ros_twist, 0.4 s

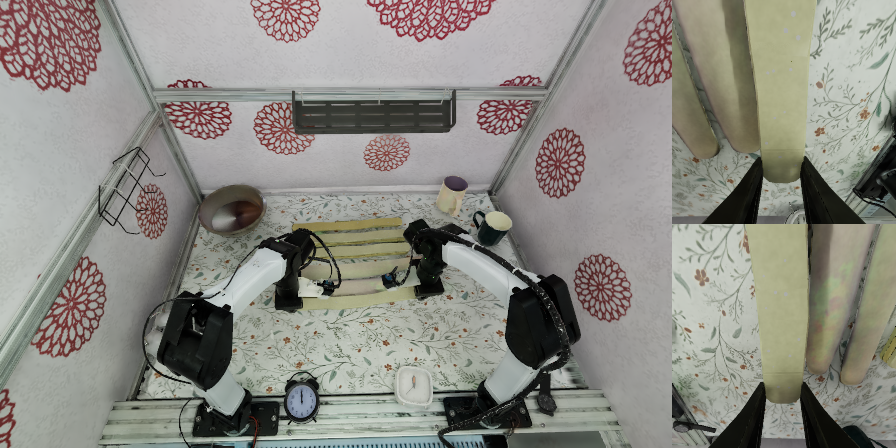R 286 -176 92, 0 1 -100, 100 7 0, 35. L 259 180 88, -1 1 -100, -100 -5 1, 35. Camera -119 70 892, 63 -2 -77, -3 -100 0

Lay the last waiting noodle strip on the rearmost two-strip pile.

right_twist: {linear: {x: 0.218, y: 0.008, z: 0.006}, angular: {x: 0.03, y: -0.41, z: -0.02}}
right_gripper: {position: 0.025}
left_twist: {linear: {x: 0.223, y: 0.005, z: 0.007}, angular: {x: 0.01, y: -0.42, z: -0.01}}
left_gripper: {position: 0.024}
